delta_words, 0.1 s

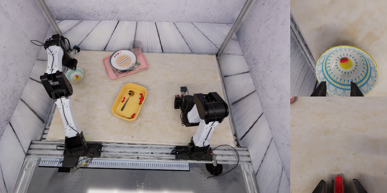R 229 931 516, -10 49 87, 99 0 11, 35. L -471 843 682, -5 98 19, 91 13 -40, 30. Camera 951, 1 87 48, 100 -1 0

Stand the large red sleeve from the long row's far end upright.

R left 1 down 8 away 1 tipaway 1 open 1 L right 0 open 1
